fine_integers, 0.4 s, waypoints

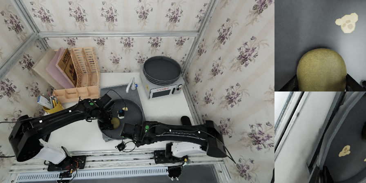R 106 -84 111, 35 21 -91, 77 49 41, 5. L 191 49 108, 6 -29 -95, -99 -16 -2, 68. Camera -151 -71 844, 62 -6 -78, -7 -100 2
10573,-8381,11144,13808,25232,5298,470,19062,4902,10828,22374,-19030,3579,6799

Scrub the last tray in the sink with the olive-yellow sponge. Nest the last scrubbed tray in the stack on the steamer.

10600,-8340,11183,13932,25268,5239,0,20401,1402,9666,22312,-18741,3784,2754
